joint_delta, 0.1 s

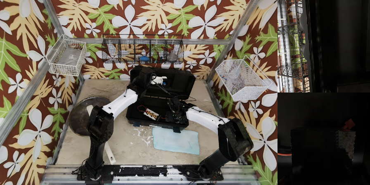R joints 26 93 58 -40 12 33, 313 -179 66, 32 -6 -95, -14 -99 2, 84. L joints -36 115 101 -1 -14 85, 522 -22 304, 90 -35 -25, -24 8 -97, 12. Camera -116 69 887, 63 0 -78, 0 -100 0

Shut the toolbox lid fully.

R507436588375511509501 L498496495513497512490
